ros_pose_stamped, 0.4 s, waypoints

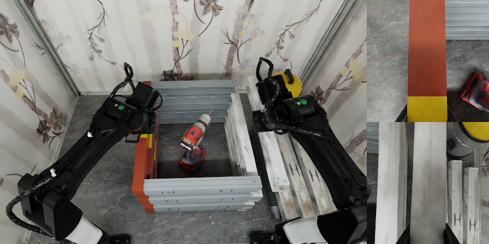R 337 -259 266, 48 -16 -87, 2 -98 19, 34. L 358 152 234, 49 1 -87, 1 -100 0, 32. Camera -81 20 876, 57 -1 -82, -2 -100 -1
right_pose: {position: {x: 0.3367, y: -0.2588, z: 0.2660}, orientation: {x: 0.965, y: 0.031, z: 0.244, w: 0.089}}
right_gripper: {position: 0.0344}
left_pose: {position: {x: 0.3578, y: 0.1523, z: 0.2345}, orientation: {x: -0.968, y: -0.002, z: -0.252, w: 0.003}}
left_gripper: {position: 0.0325}

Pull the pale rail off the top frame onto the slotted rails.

right_pose: {position: {x: 0.3356, y: -0.2614, z: 0.2708}, orientation: {x: 0.964, y: 0.027, z: 0.249, w: 0.093}}
right_gripper: {position: 0.0000}
left_pose: {position: {x: 0.3579, y: 0.1507, z: 0.2345}, orientation: {x: -0.968, y: 0.001, z: -0.251, w: 0.003}}
left_gripper: {position: 0.0000}
